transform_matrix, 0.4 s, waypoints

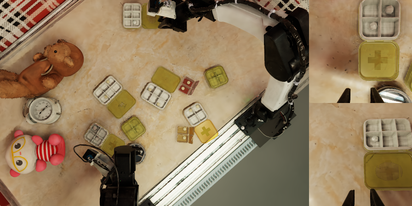R 469 -229 62, 41 50 -77, 76 -65 -2, 22. L 211 203 67, 38 13 -91, 29 -96 -2, 23. Camera 218 17 862, 7 -5 -100, -65 -76 0
right matrix: 0.508 0.759 0.406 0.469 0.575 -0.650 0.497 -0.229 0.641 -0.019 -0.767 0.062; gripper: 0.022
left matrix: 0.879 0.286 0.382 0.211 0.254 -0.958 0.132 0.203 0.404 -0.019 -0.915 0.067; gripper: 0.023

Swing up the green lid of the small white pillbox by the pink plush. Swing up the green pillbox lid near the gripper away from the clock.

right matrix: 0.355 0.773 0.526 0.492 0.431 -0.634 0.642 -0.214 0.830 -0.001 -0.558 0.023
left matrix: 0.719 0.283 0.635 0.238 0.217 -0.959 0.182 0.209 0.660 0.007 -0.751 0.023; gripper: 0.024
